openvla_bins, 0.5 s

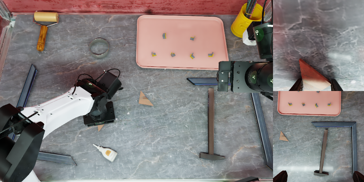R 251 -35 574, 0 -7 100, 100 1 0, 88. L -125 105 850, -1 39 92, 98 -16 8, 37. Camera 836, 1 -40 -92

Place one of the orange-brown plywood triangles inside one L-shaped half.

128 128 128 128 128 128 255 120 108 101 127 129 129 86
